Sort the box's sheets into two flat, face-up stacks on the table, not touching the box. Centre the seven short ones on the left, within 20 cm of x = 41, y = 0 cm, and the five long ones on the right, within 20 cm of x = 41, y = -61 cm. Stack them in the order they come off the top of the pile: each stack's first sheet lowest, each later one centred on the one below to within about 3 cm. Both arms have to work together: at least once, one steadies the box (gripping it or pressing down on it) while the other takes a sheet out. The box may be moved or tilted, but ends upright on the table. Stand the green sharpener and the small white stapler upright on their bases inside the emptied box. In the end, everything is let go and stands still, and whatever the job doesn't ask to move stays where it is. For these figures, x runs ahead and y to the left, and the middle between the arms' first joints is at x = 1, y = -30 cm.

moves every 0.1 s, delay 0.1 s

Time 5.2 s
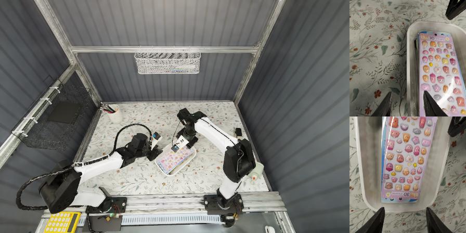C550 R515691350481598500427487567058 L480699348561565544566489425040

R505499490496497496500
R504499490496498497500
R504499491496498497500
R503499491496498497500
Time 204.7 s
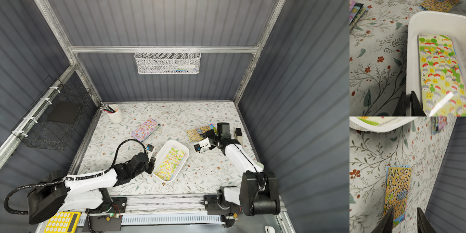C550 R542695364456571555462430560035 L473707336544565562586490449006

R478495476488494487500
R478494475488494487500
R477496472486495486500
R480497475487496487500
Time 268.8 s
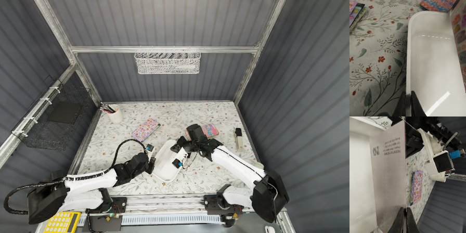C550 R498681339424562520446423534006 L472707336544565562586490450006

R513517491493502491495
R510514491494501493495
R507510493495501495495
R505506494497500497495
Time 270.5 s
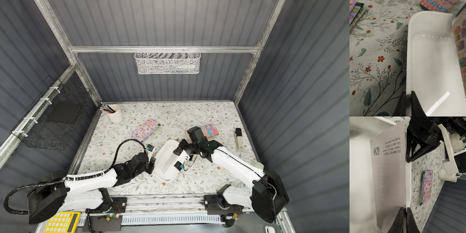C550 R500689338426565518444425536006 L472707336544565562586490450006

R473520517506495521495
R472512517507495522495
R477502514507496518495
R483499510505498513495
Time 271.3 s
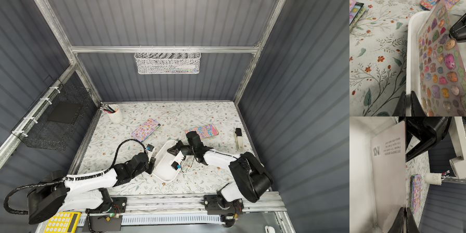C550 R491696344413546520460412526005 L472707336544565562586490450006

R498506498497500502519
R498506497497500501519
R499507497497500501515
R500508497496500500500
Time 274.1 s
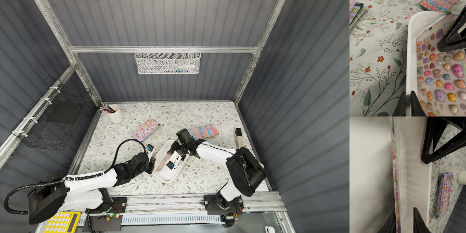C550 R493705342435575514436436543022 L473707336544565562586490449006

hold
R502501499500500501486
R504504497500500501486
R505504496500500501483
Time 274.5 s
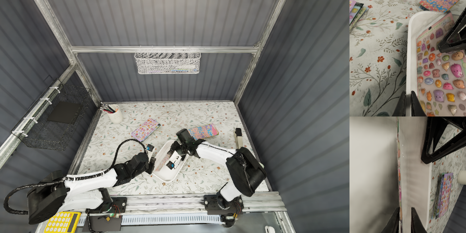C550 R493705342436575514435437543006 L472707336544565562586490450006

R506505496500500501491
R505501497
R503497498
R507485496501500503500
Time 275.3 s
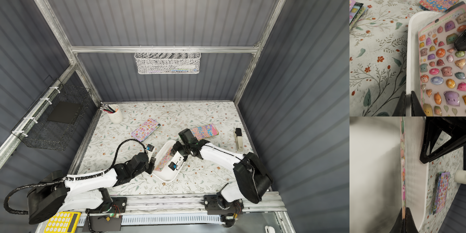C550 R497697340434573517437434541003 L473707336544565562586490449006

R516454487501499507498
R511472489499499505498
R507486491498498503498
R503496494498498502498
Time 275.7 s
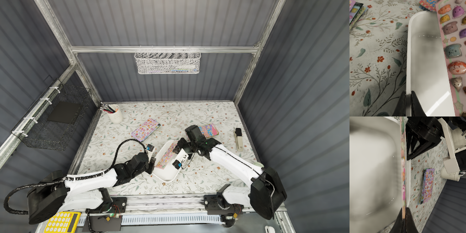C550 R500686338431570519440430538003 L473707336544565562586490449006

R502497496498499502498
R501496498499499503498
R501495498499499503498
R500496498
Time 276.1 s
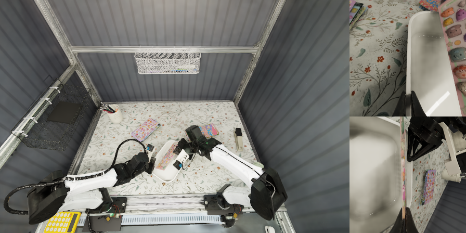C550 R501686337431570517440430539003 L473707336544565562586490449006

R500496498
R500497499
hold
hold
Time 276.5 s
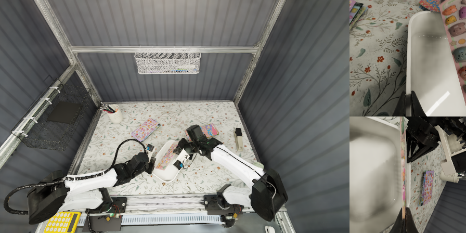C550 R501685337429569517441429539003 L473707336544565562586490449006

hold
hold
R507501513501506501498
R514501526502511502498
R519501537503516503498
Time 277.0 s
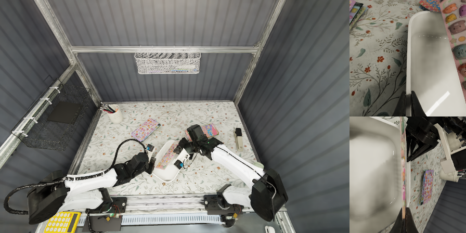C550 R503685340429568520443429540003 L473707336544565562586490449006

R520503541503518503498
R517505538503517503498
R515507542502517503498
R514510546502518503498
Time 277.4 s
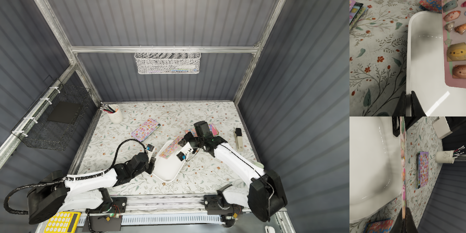C550 R509684353431563535454424546003 L473707336544565562586490449006

R510510538502515502498
R496509536503511502498
R482509535503508503498
R479510534503507502498
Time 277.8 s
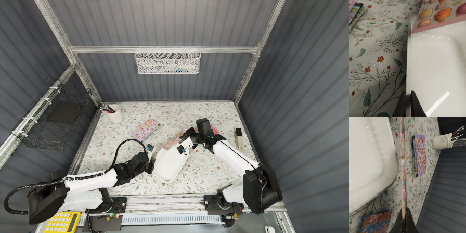C550 R509688362433562541459423550003 L473707336544565562586490449006

R470505533504504503498
R465498534506503504498
R461497534507502504498
R460501533506501504498
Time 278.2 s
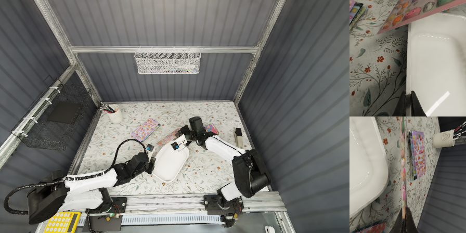C550 R499690370432560542460421547003 L473707336544565562586490449006

R460503532506501504498
R459503533506501504498
R470501525505502503498
R469501525505502503498
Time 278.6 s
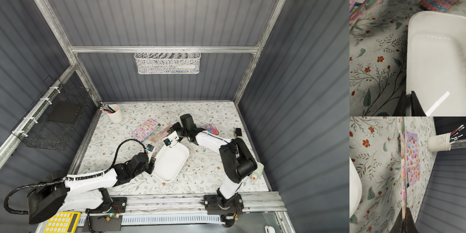C550 R488692377429557542461419543003 L473707336544565562586490449006

R467502526504502503498
R461504529504502503498
R459508529504501503498
R459509528504501503498
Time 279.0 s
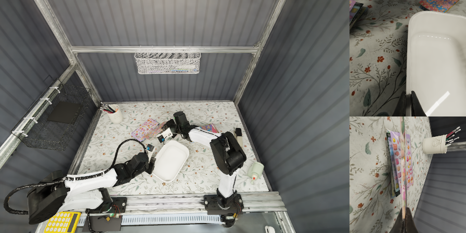C550 R477693384427554542462417540003 L473707336544565562586490449006

R458508530504501504498
R470506522503502503498
R470509521503502503498
R468512522503502503498
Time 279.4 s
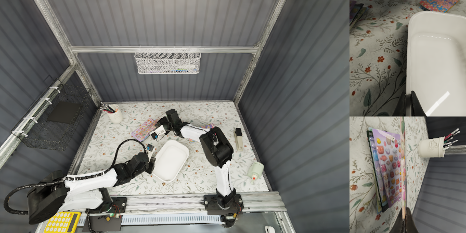C550 R469695389425551542463415537003 L473707336544565562586490450006

R468513522503502503498
R471524520502502502498
R475531519
R478533520501503501498
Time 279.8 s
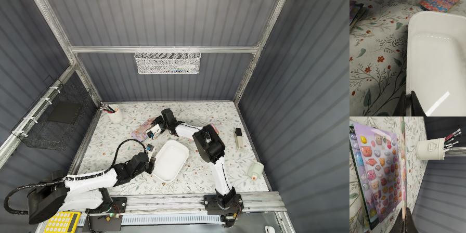C550 R460701396423549541464414535003 L473707336544565562586490450006

R481534517501503501498
R486523511501503501498
R489509507502503501514
R492501505501503501512
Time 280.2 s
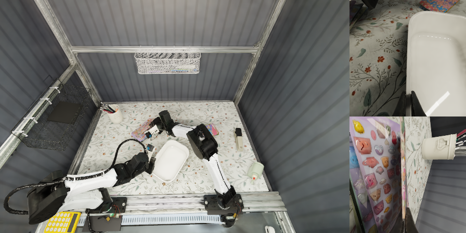C550 R458707399423549542464414535004 L473707336544565562586490450006

R498501498501503501517
R502502494500503501508
R504504493500503500505
R505498492501503501500
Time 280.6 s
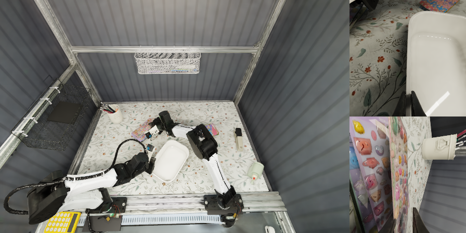C550 R459710397424551541463415537021 L473707336544565562586490450006

R504488494503503502500
R504483495504503503500
R503483497504503503500
R504486497503503503500
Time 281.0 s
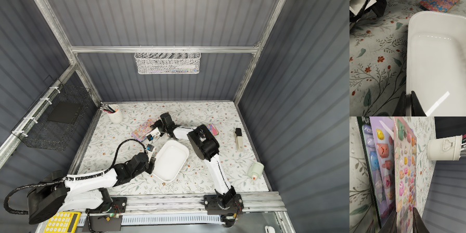C550 R461709394424551541463415536021 L473707336544565562586490450006

R505489496503503502500
R504491497502503502500
R502490500502503502500
R500490502503503502500
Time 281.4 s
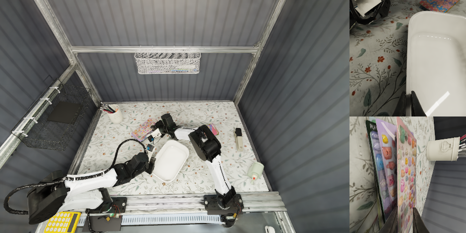C550 R462709393424551541463415536021 L473707336544565562586490450006

R500490503503503502500
R500491503503503502500
R500491503502503502500
R500492502502503502500
R499494502501502501500
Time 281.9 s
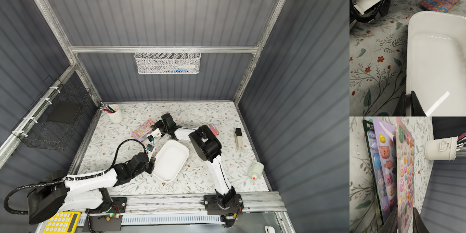C550 R462706393424549543465413535021 L473707336544565562586490450006

R499497501
hold
hold
R498500499
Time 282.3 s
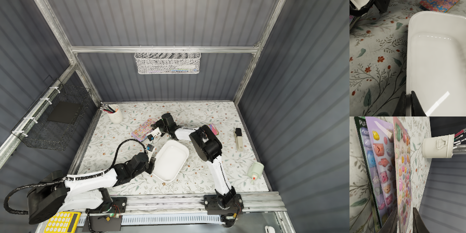C550 R463706394424548544465413536021 L473707336544565562586490450006

R498501499
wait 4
R504486497 L500500500500500500514
R508472495 L500501500500500500509
R510467494 L500500500500500500506
R516460495501501501505 L500501500500501500508
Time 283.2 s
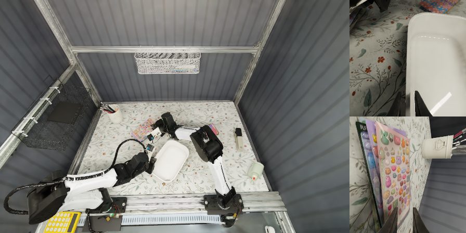C550 R463700392424548544465413535021 L473707336544565562586490450015

R522465495499502500505 L500502499500501500509
R524477494496502498500 L500502499500501500506
R535490498493506497500 L500502498499501500507
R545501502491510496500 L499503498499501501507
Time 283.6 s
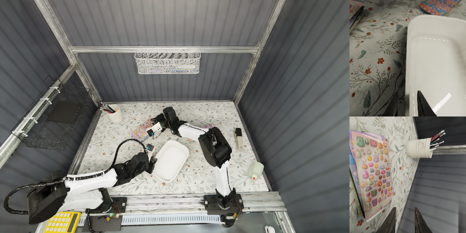C550 R467685391424545547468411533025 L473706336544564563586490450025

R550508504490512496500 L499503498
R552511506489514497505 L499497497
R552511508490515497505 L498491496
R553511508490516497500 L497485495
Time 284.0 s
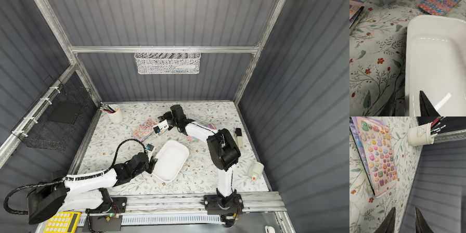C550 R483684394432550553472415544030 L472705336545564563586490449029

R539511506492512498500 L498487497
R540511505492512498500 L498486497
R542512505491513498500 L496486495498500502500
R550512506490515497500 L496481494498500502500
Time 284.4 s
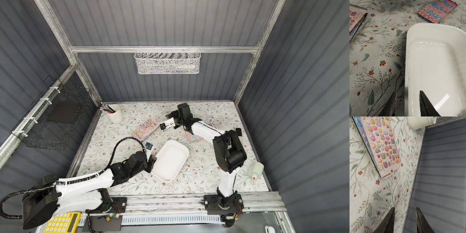C550 R492684395437553557476417551030 L472700335545564563586489449029

R543510506491513498500 L497483495
R544510505491513498505 L497484494498500502500
R545513504491513498505 L495486493497500503500
R551514504490515497500 L495482493497500503500
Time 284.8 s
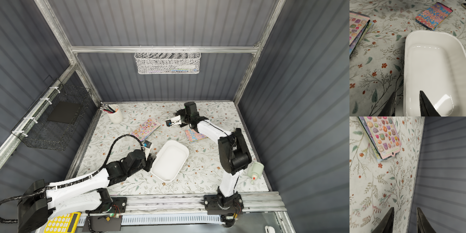C550 R506683399446557562484421559034 L472693334546563563585489449029

R540513503491512498500 L496485495498499502500
R540512501491512498500 L496489495498499502500
R542511500491513498500 L495494495498499503500
R549510501490515498500 L495491496498499503500
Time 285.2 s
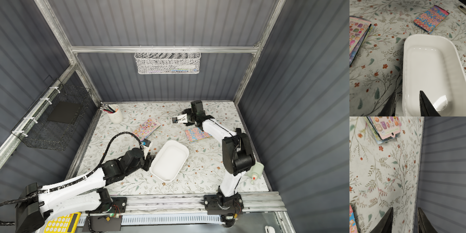C550 R517684401455562565490425565034 L471689333546564562585489448029

R542508501492512499500 L497491498
R542508496492513500506 L498492498
R542507491491514500506 L498495498
R543507488491515501500 L498495498
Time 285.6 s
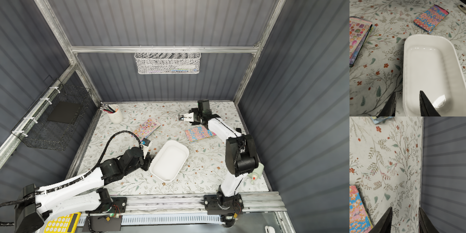C550 R529683401463565567500428570039 L471687333545565561585490448029

R548509485490517501500 L495493501499497501500
R550513483488518501500 L493493502500496500500
R549515481488517501500 L491493504500495500500
R549514480488517502505 L481492509500491500500
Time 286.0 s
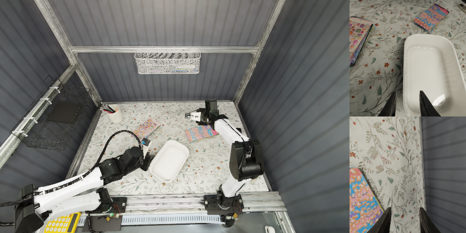C550 R543682398473568568513433573040 L470686333545564562585490449029

R549514479488518502505 L471492514499487501500
R546514480488517502500 L466491516499485501500
R545514479488517502500 L462491518499483501500
R546515478488517502500 L459493518499482501500
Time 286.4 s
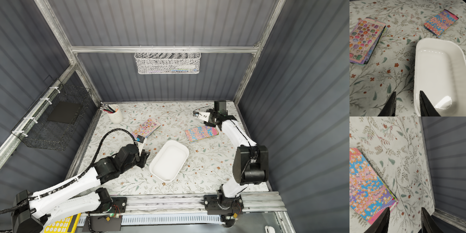C550 R557682394483572567527438574044 L461683338536564568591490461029

R546514478488517503500 L456493519499481501500
R547514476487517503506 L456492519499481501500
R546514474487518504506 L456491519499481501500
R542511475488517503500 L459492517499482501500
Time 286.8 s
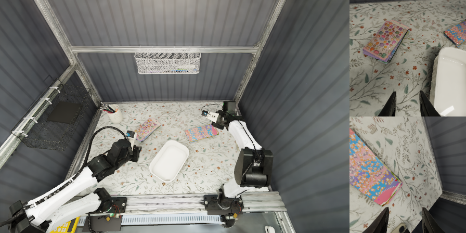C550 R570683389491577563540445573049 L449682344524564573597490477029

R536507473490516504500 L459493516499482500500
R532505471491516504500 L458492516499482500500
R530504470492516505500 L457491517499482500500
R531506466491518506506 L460491517499483500500
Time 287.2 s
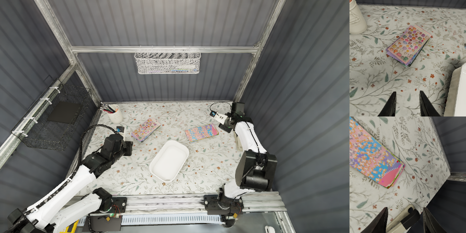C550 R581681382499580559555451567050 L433679351507563577599490499029

R532510461489519507506 L464493516498485500500
R527513463489517507500 L472497512497488500500
R527515461488517507500 L484498507498493500500
R527515459488518508500 L494499502498497500500
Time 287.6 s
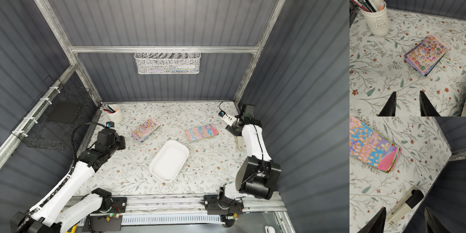C550 R591680373505583555569457559054 L425678355498564577599490511029

R523515463489516507500 L498500500
R523514462489516507505
R524514460489517508505
R521514463489515508500
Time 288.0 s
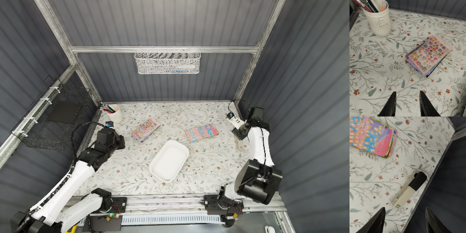C550 R598680365509586549579463550058 L425678355498564577599490511029

R523512460490517509500 L498500500
R520510458490518509500
R514508466492514508500
R511507462493516509506
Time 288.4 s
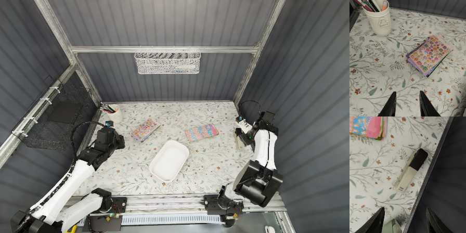C550 R607682353512590541589472535060 L425678355497565576599491512029

R508506458493518511506
R504506465494515510500
R502508461494516511500
R499510459493517513500
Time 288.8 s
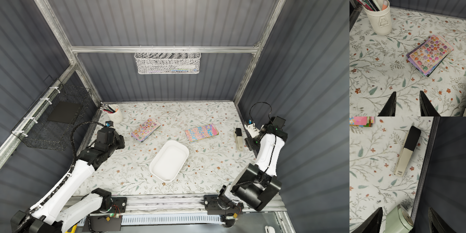C550 R610680345514592537595476522064 L425678355497565576599490512029

R499510451493521515505
R499510448493522516505
R494511461494516514500
R492512466495513514500
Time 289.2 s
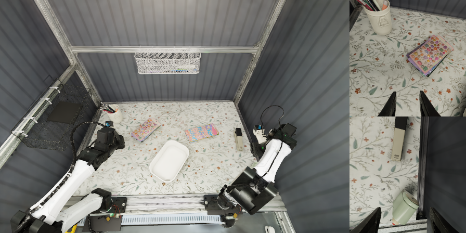C550 R614679331515594531599484500068 L425678355497565576599490512029

R492512470495512514500
R493511470496512514500
R492510475496510512500
R491509480497508511505
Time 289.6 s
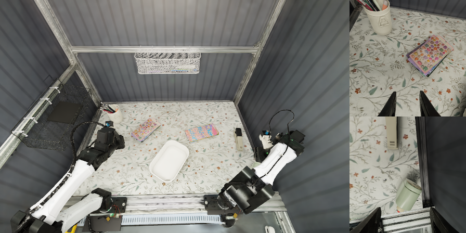C550 R615680323512596526599491487069 L425678355497565576599490512029

R491507483498506510505
R492507484498506509500
R492506486499505509500
R492506487499505508500
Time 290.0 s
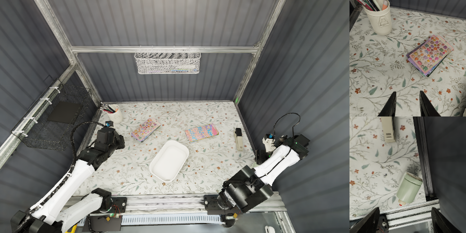C550 R615680320510596525598494482072 L425678355497565576599490512029

R493505487499505508500
R493505488499505508500
R492505491499503508500
R492505494500502507500
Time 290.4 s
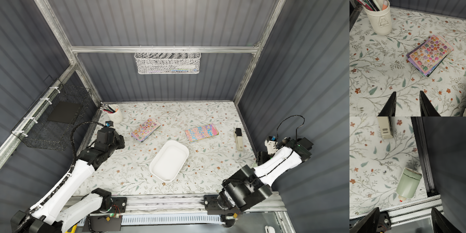C550 R615681317509597523597496477072 L425678355497565576599490512029

R492505497500501506500
R493504497500500506500
R492504498500500506500
R492504498500500506500
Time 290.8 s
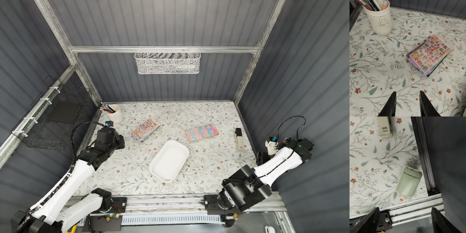C550 R615681316509597524597497476072 L425678355497565576599490512029

R494504498500500505500
R496504499500500504500
R498504499
R499504500
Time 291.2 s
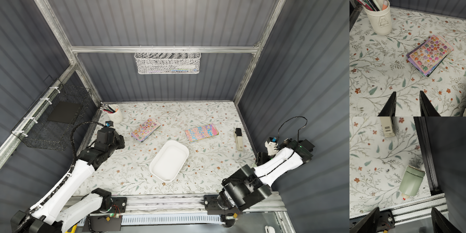C550 R614681316506597524597500475072 L425678355497565576599490512029

R500503500
R500502500
hold
hold
